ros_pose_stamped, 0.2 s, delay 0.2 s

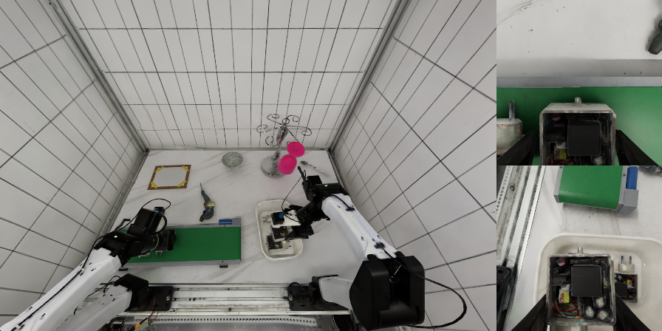R 193 -199 143, -10 53 -84, 99 17 -1, 59. L 185 265 75, 37 0 -93, 2 -100 0, 73. Camera -54 -65 800, 65 0 -76, 0 -100 0
right_pose: {position: {x: 0.1933, y: -0.1992, z: 0.1434}, orientation: {x: -0.621, y: -0.733, z: -0.176, w: 0.217}}
right_gripper: {position: 0.0588}
left_pose: {position: {x: 0.1847, y: 0.2646, z: 0.0745}, orientation: {x: 0.982, y: 0.010, z: 0.187, w: 0.000}}
left_gripper: {position: 0.0731}

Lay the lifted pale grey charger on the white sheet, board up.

right_pose: {position: {x: 0.1930, y: -0.1993, z: 0.1434}, orientation: {x: -0.621, y: -0.733, z: -0.176, w: 0.217}}
right_gripper: {position: 0.0448}
left_pose: {position: {x: 0.1856, y: 0.2599, z: 0.1386}, orientation: {x: 0.981, y: -0.002, z: 0.192, w: 0.008}}
left_gripper: {position: 0.0733}
